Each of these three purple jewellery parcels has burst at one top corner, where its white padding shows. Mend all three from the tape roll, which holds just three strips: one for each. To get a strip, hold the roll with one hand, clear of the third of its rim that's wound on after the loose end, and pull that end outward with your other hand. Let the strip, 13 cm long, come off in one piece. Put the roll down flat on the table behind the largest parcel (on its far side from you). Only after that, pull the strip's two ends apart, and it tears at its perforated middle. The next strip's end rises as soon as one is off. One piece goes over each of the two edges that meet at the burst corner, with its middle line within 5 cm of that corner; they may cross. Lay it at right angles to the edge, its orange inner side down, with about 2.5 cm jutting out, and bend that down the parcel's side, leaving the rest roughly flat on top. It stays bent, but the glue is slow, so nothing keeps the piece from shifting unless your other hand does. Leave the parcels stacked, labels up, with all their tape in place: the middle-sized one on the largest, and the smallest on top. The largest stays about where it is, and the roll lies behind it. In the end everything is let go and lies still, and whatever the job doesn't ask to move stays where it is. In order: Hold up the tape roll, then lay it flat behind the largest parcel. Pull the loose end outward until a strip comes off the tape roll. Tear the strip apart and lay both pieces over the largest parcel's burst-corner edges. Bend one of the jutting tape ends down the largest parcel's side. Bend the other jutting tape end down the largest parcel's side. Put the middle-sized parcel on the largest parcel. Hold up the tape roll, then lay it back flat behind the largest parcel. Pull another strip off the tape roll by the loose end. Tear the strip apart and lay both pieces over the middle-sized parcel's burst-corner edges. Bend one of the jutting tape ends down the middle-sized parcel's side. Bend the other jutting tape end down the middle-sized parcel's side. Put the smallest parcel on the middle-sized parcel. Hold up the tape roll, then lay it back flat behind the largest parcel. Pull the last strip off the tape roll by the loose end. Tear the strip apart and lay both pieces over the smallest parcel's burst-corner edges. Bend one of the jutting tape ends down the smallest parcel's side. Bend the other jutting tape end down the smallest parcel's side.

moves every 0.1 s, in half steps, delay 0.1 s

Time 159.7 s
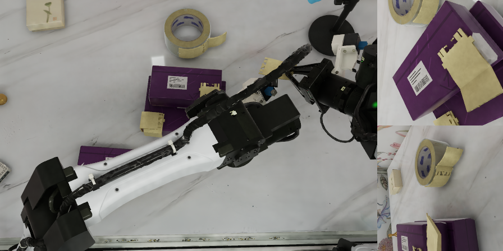C569 R548671346438549562552584485002 L508668327479575562553562442021

R442486498502480513500 L512476496458504454494
R442486498502480513500 L512470496458512454500
R446484498504482512500 L515468494458522457495
R446482500504482512500 L523466491461530457500
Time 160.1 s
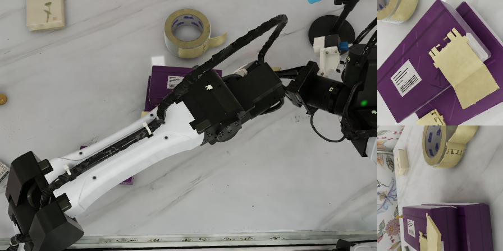C569 R541673344431547555549586488002 L506667328491587549562544434015

R446478500506482511500 L530464493463538457500
R447480499503482510500 L531464495468544457500
R447478499504482509500 L532460499473550457500
R447476499504484509500 L533454501478554457500
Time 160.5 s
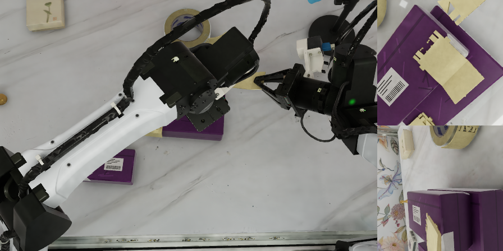C569 R534673342424545547546588490002 L506665329509594533557522421012

R446478498504484509500 L532454506485556456494
R448480496503484510500 L532452509489558456494
R452484498503484510500 L529462519494558455493
R456486501504486509500 L526468525497556455500
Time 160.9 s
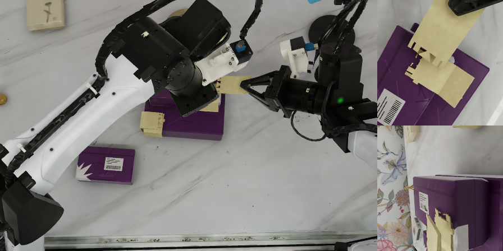C569 R527674340419543539544590493002 L506663332527594519541507409002

R466484505505490506500 L527470520499546461500
R476482508506494505500 L526482515499536468500
R483482510506498505500 L528492511498528474500
R486484511506498505500 L528500514498522477500
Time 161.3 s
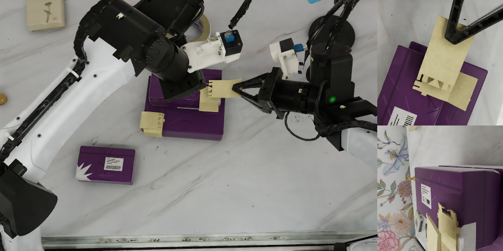C569 R524674339416542535542590494002 L505661335541590513525502403000

R486486511505498504500 L523506518495516479500
R486488508 L520510520494514482500
R486490508 L519510519494512482500
R486488508 L519504516495510484500
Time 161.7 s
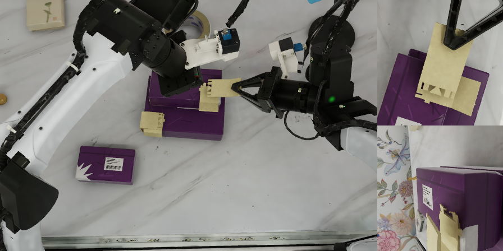C569 R524674339416541535542591495002 L506663337544589509520500402000

R487488510 L520498513497510482500
R489488508 L521498512497508482500
R489488508 L520498510497508482500
R490488507 L520498510496506485500
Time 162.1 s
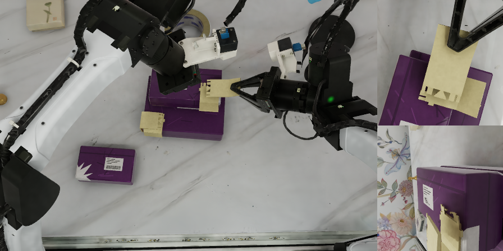C569 R523674339415541534542591495002 L506663339546588508518500402000

R494488509 L519500506495506486500
R498492507 L519500506495506486500
R501498504 L518498504495506486500
L518496504495504486500
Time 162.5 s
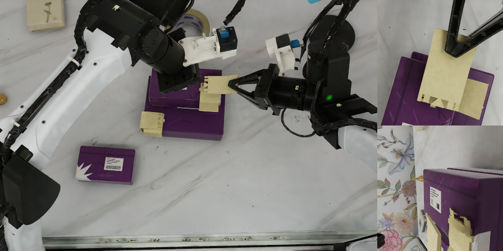C569 R522673340415539535541591497002 L506664339547588508517500402000

L518496504496504488500
L514494502498504491500
L510492500500502493500
L504494499
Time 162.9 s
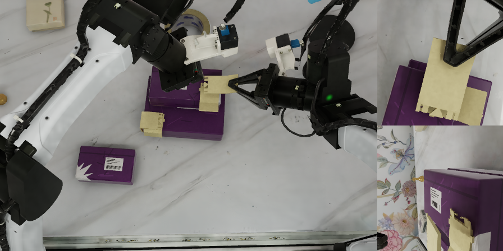C569 R522673340415539535541591497002 L508664340551586506516497401000

hold
hold
hold
hold
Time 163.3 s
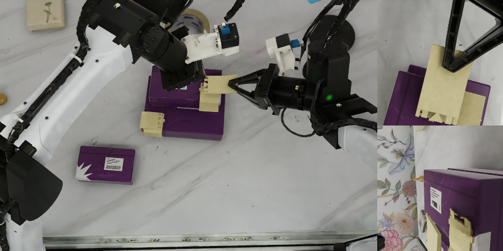C569 R522673340415539535541591497002 L508664340552585505515497401000

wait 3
R499514498
R496522498
R493528498
R494530495500500500500
R495522496
R498518497 L500496500
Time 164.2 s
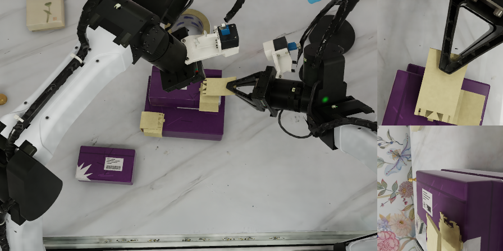C569 R521676340415540535541591497002 L508664340552585505515497401000

R498518497 L500496500
R498522494 L500496500
R498524494500502500500 L498496501
R498518494 L498496501
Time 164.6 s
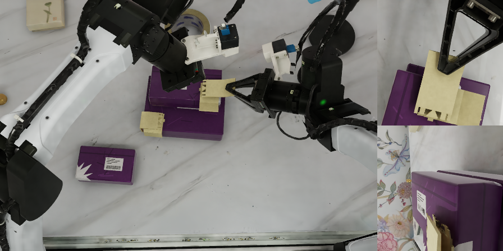C569 R521678340415539535541591497002 L508664340552585505515496401000

R499512496
R499508496 L500496500
R499508496
R498508494 L500496500
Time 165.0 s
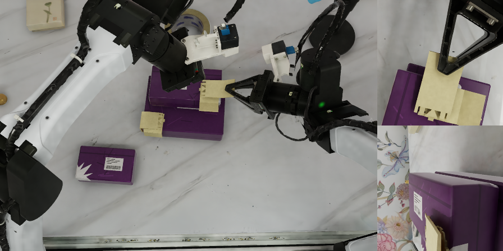C569 R521679341415539536541591498002 L508664340552585505515497401000

R500510493 L500496500
R500508493 L500496500
R500506497 L500496500
L500496500
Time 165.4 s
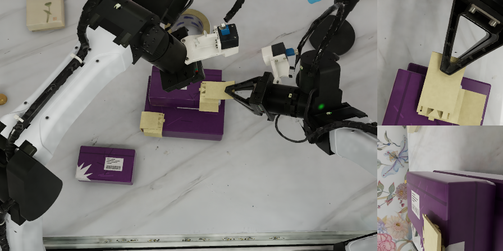C569 R521680340415539536541591497002 L508664340552585505516497401000

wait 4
L512518499502502499500
L520538497503502498500
L532566499
L537586503505500496500
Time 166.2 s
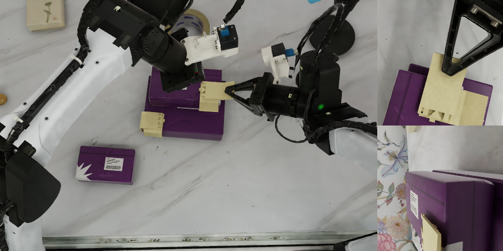C569 R521680340416539536541591497002 L508666340552585506516497401000

L536566505505500496500
L529552506503502498500
L523538511502502499500
L516546508
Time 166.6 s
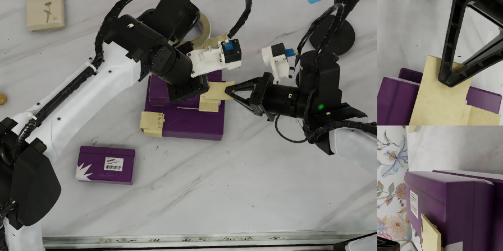C569 R521680340416539536541591497002 L511674340553585507516498401000

L511556502494502505500
L509558498492502506500
L508560497490502507500
L506556495490502507500
